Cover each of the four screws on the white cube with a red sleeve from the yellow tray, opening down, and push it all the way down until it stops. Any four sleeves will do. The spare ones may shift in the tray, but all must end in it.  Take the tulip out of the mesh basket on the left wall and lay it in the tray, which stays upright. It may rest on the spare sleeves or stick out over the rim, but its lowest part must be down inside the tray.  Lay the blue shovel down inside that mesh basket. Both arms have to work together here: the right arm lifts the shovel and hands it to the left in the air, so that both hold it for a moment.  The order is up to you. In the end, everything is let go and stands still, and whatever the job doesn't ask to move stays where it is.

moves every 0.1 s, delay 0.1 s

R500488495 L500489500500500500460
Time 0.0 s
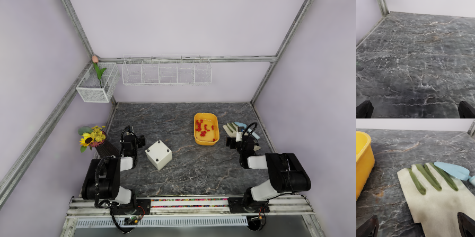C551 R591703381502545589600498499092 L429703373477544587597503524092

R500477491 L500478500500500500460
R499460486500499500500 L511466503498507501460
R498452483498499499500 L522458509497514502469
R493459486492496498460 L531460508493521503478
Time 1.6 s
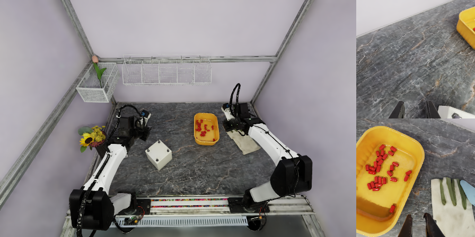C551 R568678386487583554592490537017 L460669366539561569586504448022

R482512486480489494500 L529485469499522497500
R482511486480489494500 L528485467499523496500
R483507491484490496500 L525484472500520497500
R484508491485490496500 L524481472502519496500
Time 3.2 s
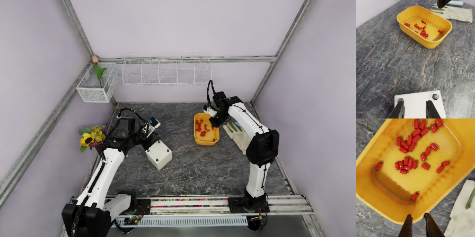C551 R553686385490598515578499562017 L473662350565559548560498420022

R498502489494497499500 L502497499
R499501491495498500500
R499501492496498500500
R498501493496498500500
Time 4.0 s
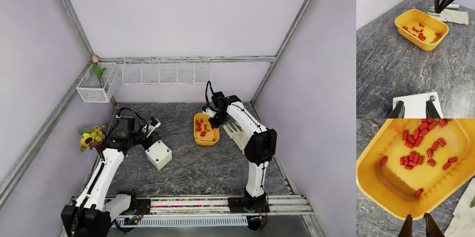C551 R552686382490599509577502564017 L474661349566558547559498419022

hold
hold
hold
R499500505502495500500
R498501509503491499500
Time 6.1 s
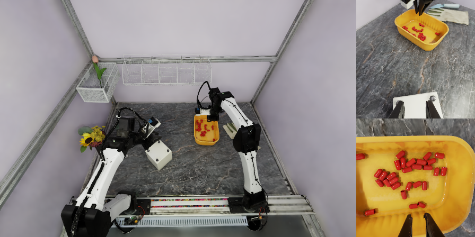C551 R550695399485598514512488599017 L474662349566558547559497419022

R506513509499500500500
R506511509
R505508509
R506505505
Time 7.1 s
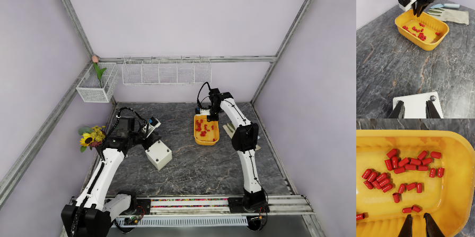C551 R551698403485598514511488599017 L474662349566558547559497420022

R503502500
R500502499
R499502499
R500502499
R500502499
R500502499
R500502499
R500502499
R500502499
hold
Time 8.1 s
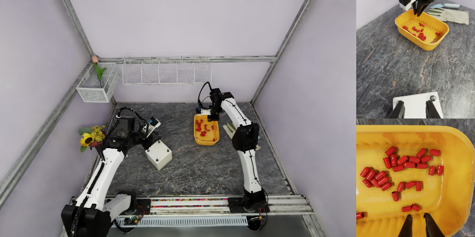C551 R551699403485598513512488599017 L474662349566558547559497420022

hold
hold
hold
hold
R500505503501500501510
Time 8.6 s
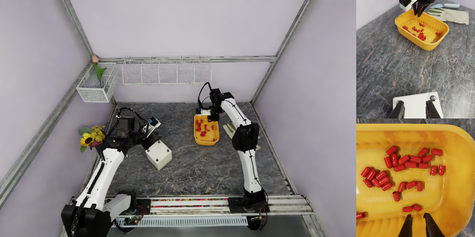C551 R551699402485598513512489599017 L474662349566558547559497420022

R501511506501500501510
R502520510
R503523515502501501494
R502520513502501500494
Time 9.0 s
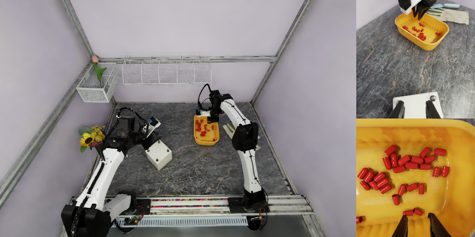C551 R552704404484598513512489599025 L474662349566558547559497420022

R502521509
R501518506
R500514506
R500509507
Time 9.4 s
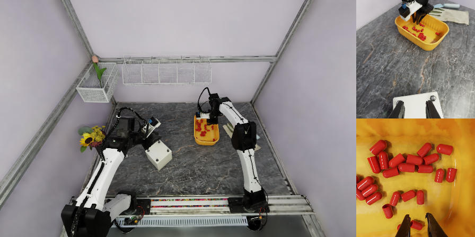C551 R552712404485598511513491599021 L474662349566558547559498420022

R500506507503500501500
R500506505
R500505504
R501505504
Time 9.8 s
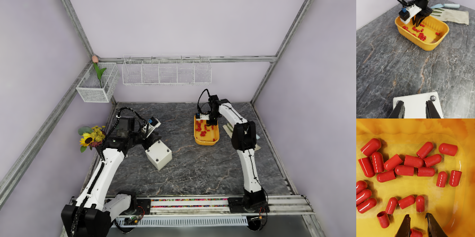C551 R552714406484598513513489599021 L474662349566558547559498420022

R500506503
R500506502
R498504503
R495504503
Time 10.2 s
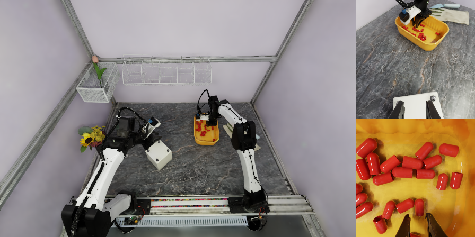C551 R552716406484598513513489599021 L474662349566558547559498420022

R495501503
R497500503
R498497504
R498496504
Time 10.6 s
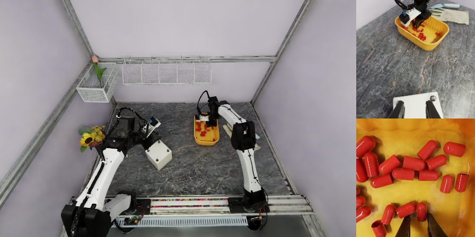C551 R552718406485598512513490599021 L474662349566558547559498420022

R498496504
R498496504
R498496504
R498496503
R499497502
R499498501
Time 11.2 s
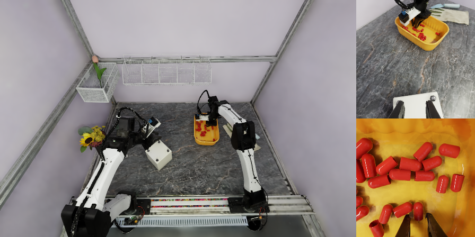C551 R552717406484598513513489599021 L474662349566558547559498420022

hold
hold
hold
hold
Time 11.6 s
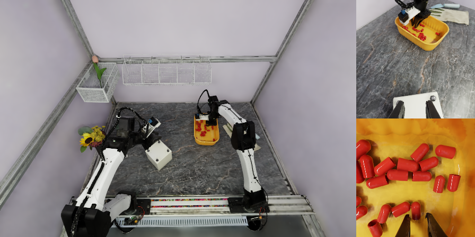C551 R551717407484598514513488598021 L474662349566558547559498420022

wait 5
R500504499
R500507499
R500507499
R500507499
R501507498
R501507498
R501505498
R500503499500500500495
R500501500500500500495
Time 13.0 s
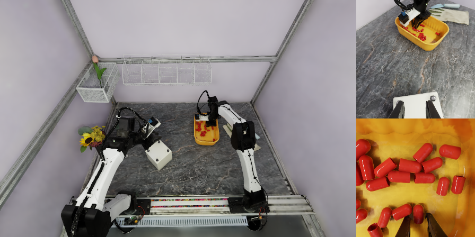C551 R551718406484598513513489598019 L474662349566558547559498420022

R500500500500500500491
R501500500500500500492
R501500500500500500494
R501500500500500500495
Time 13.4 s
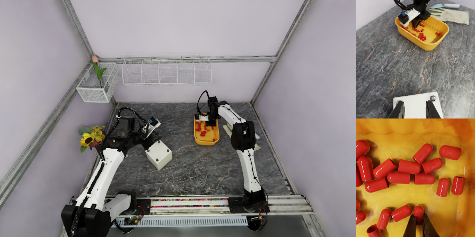C551 R551718407484598514513488598009 L474662349566558547559498420022

R501500499500500500495
R501500499500500500495
R501500499500500500506
hold
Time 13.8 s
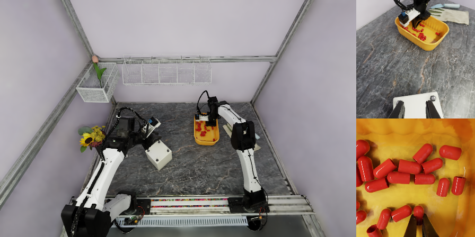C551 R551718407484598514513488598009 L474662349566558547559498420022

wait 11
R501492498 L508500499501505500500
R501485498 L516500498501509499500
R502470497 L527500496501516498500
R502455496 L535498495502520496500
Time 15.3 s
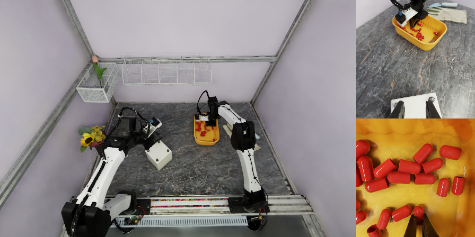C551 R551717406484598512513490599009 L477663349569559543555497416022

R502456497 L530496495503518496500
R502453491501500501500 L530494494503519495500
R503453482500500502500 L531493493503520495500
R502449481501500503500 L531493493503520495500
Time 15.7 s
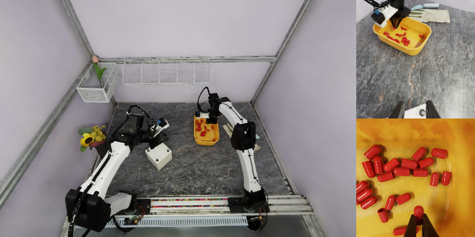C551 R552711404484598510513492599009 L486663349577557530539496408022

R494442477503499511500 L536495491503522495500
R486445470503498517500 L539496490503525494500
R487459475502499515500 L531495492502520495500
R481464477504498519500 L531496491502521494500
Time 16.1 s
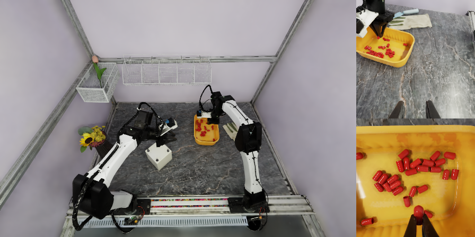C551 R549699395475597508512495599009 L497663349583554514519497402022

R477467478505498523500 L533495489501523494500
R481471481505499519500 L529496489501520495500
R476464482507499522500 L517498489499513496500
R473460482508498525500 L504500489498507498500
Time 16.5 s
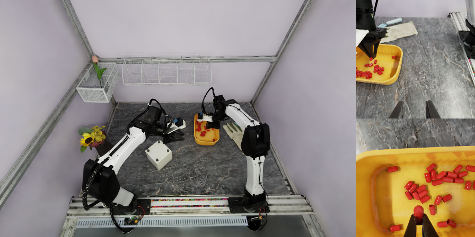C551 R544697387460591506512498599009 L506663349586551502503499400022

R478465485507498521500 L501498490498504498500
R475463483507498523500 L500498491498504498500
R472462481507498526500 L501498492498503498500
R477467482506498522500 L501498492498503498500
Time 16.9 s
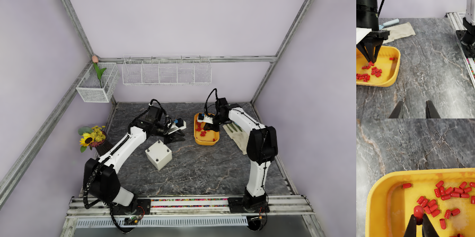C551 R539693379443582506512501599009 L506662348586550501501500400022

R473463480507498523500 L500499493498502499500
R471460479508497526500 L500499495
R476465482506498522500 L500500496
R474462480506497524500 L500499498
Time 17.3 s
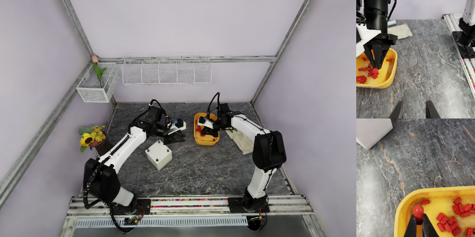C551 R533689369429570504510504599009 L506662347587550498499498400022

R472460480507497526500
R478465481506497522500
R475461480507497524500
R474458480508498526500
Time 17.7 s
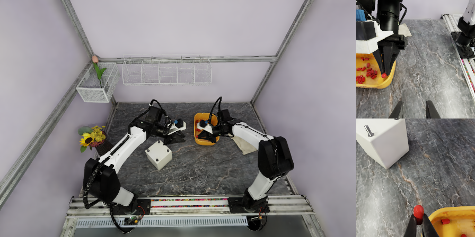C551 R527685363417556504509506599009 L506662347587550498499497400022

R479463482507498522500
R477460481507497524500
R475456482508497526500
R480462483507497522500
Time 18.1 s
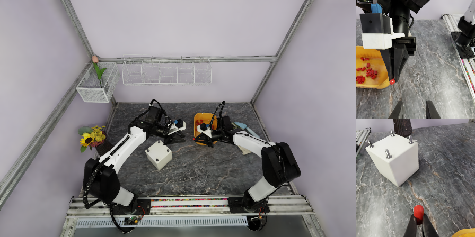C551 R521682354408539503507509599009 L506662347587549498499497400022

R479458484508497522500
R481455490510499520500
R482458487510499519500
R485460491509499516500
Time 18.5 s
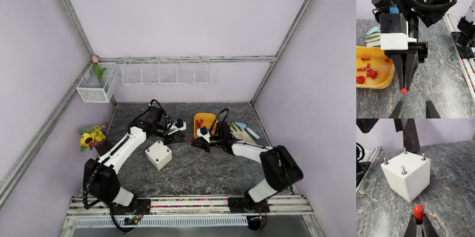C551 R515679347403525500503511599009 L506662347587549498499497400022

R487461496509500513500
R489463499509501510500
R490469498508501508500
R491474499507501506500
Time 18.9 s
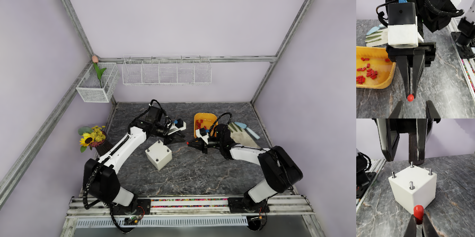C551 R512674345401517499501509600009 L506662347587549498499497400022

R493476500507502505500
R493476501507503505500
R493476501507503505500
R494477502507503505500
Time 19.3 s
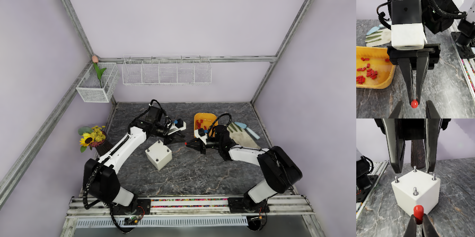C551 R509672343401516499500509600009 L506662347587549498499497400022

R497478503507503504500
R499479504507503504500
R500480504507503504500
R500480504507503504500
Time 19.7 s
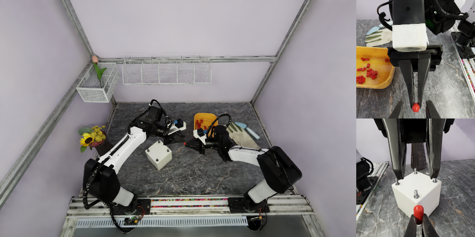C551 R509672343401515499500509600009 L506662347587549498499497400022

R500480504507502504500
R500482503506502503500
R499487502504501502500
R499492502
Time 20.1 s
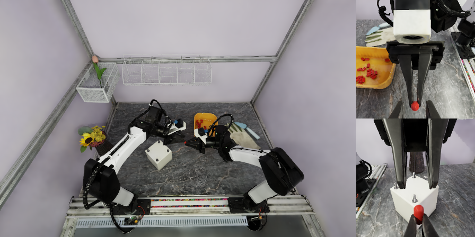C551 R509668343401513501502504600009 L506662347587549498499497400022

R499496502
R499497502
R499497502
R499498501
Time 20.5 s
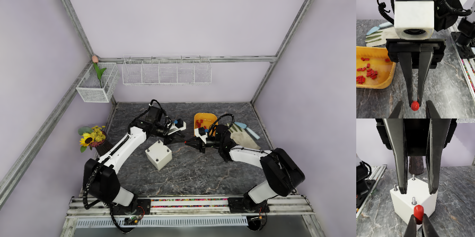C551 R509667344401512501502503600009 L506662347587549498499497400022

hold
hold
R500502500
R500502500
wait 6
L500503501
L499506502
L499507502
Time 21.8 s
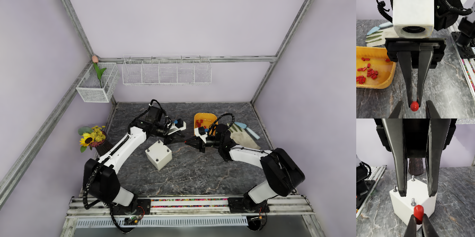C551 R508667344401512501502503600009 L506662347587549498499498400022

L500510501
L500514500
L500515500
L500516499497500501500
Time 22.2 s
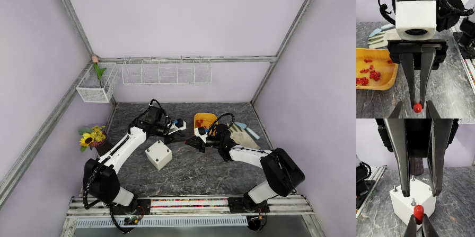C551 R508667344401512501502503600009 L506662348587549499499500400022

L501515498
L500515498497500501500
L500515498496500501500
L500512498496500501500
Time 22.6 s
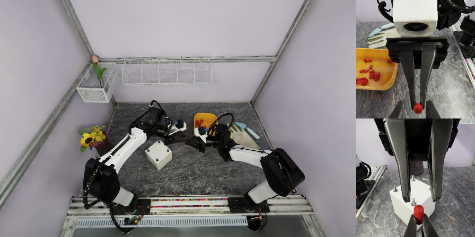C551 R508667344401512501502503600009 L507663348588548499499501400022

L499512498496500501500
L499512498496500501500
L499512498496500501500
L499511498496500501500
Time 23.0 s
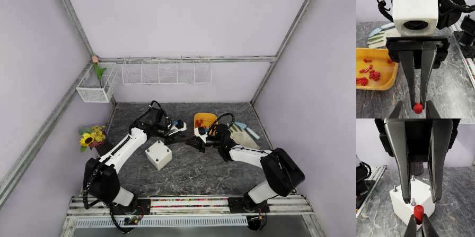C551 R508667344401512501502503600009 L506664348587549499499500400022

L500507499
L500505500
L500504500
L500502500
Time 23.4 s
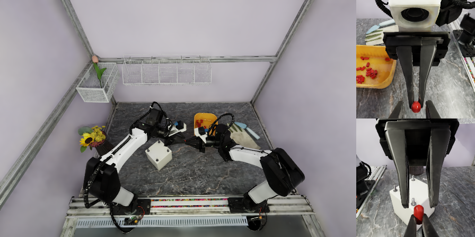C551 R508667344401512501502503600009 L506666347587549498499498400022

hold
hold
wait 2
L500499499500500500495
L500499499500500500495
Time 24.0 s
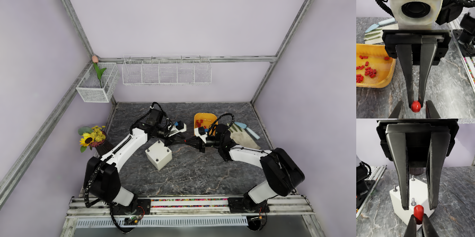C551 R508667344401512501502503600009 L506667347587549498499497400020

L500499500500500500491
L500499500500500500492
L500499500500500500493
L500499500500500500495
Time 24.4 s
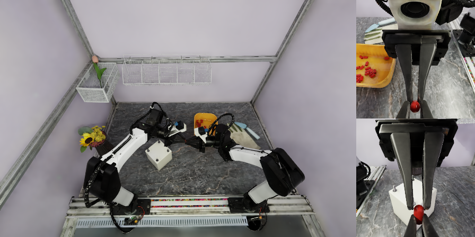C551 R508667344401512502502503600009 L506666347587549498499497400008

L500499500500500500495
L500499500500500500495
L500499500500500500495
L500499500500500500506
hold
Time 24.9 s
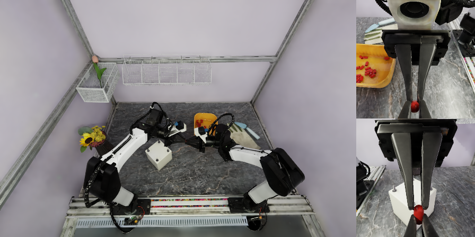C551 R508667344401512502502503600009 L506666347587549498499497400008

hold
hold
R500500499500500500514
R500500499500500500512
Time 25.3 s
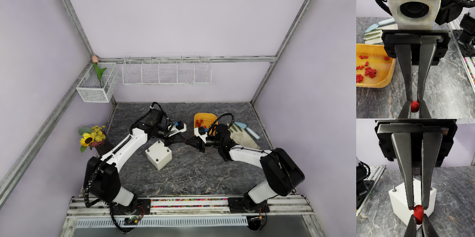C551 R508667344401512502502503600013 L506667347587549498499497400008

R500500499500500500508
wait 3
R504501499
R507502499
R516504499
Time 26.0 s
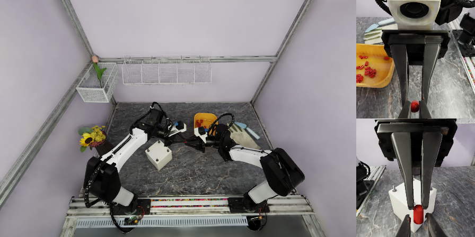C551 R508667344401512502502503600021 L506666347587549498499497400008

R525506497
R523505499497502500500 L495501500500496501500
R516501499495503500500 L490502499500492503500
R510499501489505498500 L482504498499486505500
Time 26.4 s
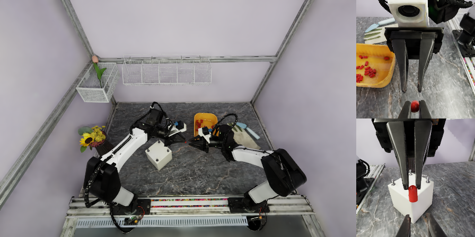C551 R514669346401513504505506600021 L506666347587550498500496400008

R510501504482509497500 L475507497499480508500
R511503507477512496500 L469508500499475509500
R512505511475514495500 L467510503499473511500
R513506513474515495500 L466512505498471511500
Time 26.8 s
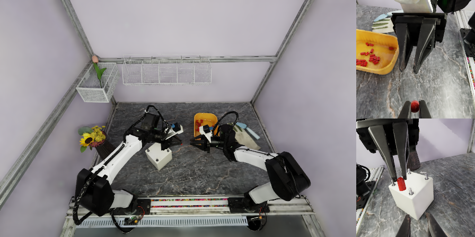C551 R516669347402517508512522597021 L499667343582555513519494402008

R513505515473516495500 L465513505498471512500
R513502516474516495500 L463515505498470512500
R512500516475516495500 L462515504497469512500
R513501515475516495500 L462517503497469512500
